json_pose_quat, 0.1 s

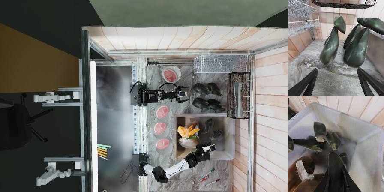R 510 -100 192, 65 28 -71, 43 -90 4, 22. L 372 310 105, 98 4 -20, 5 -100 4, 95. Camera 44 358 2020, -1 -3 -100, 100 -2 -1
{"right": {"position": [0.510, -0.100, 0.192], "rotation": [0.068, -0.899, -0.213, -0.375], "gripper": 0.022}, "left": {"position": [0.372, 0.310, 0.105], "rotation": [0.001, 0.774, 0.034, 0.632], "gripper": 0.095}}

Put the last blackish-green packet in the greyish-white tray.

{"right": {"position": [0.512, -0.092, 0.198], "rotation": [0.086, -0.890, -0.210, -0.395], "gripper": 0.000}, "left": {"rotation": [0.001, 0.774, 0.034, 0.633]}}
